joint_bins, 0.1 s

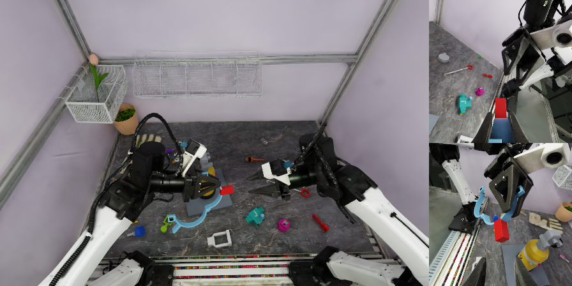R joints 33 63 69 -40 -55 -40, 164 -42 361, -3 95 -31, 98 9 18, 34. L joints -29 55 62 -32 51 -14, 173 59 364, 11 -96 -27, -80 -24 55, 16. Camera -110 67 878, 63 -2 -77, -2 -100 0

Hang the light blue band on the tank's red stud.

128 128 128 128 128 128 94 128 119 119 138 126 151 0
